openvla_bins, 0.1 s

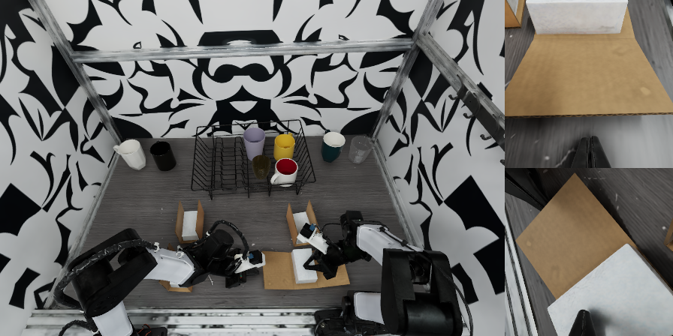R 167 296 804, -67 50 55, 43 -34 83, 0. L 8 326 832, 79 36 50, 5 77 -64, 0. Camera 868, -3 -62 -78

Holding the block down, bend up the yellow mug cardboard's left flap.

129 129 128 127 129 127 0 133 127 128 128 128 128 0
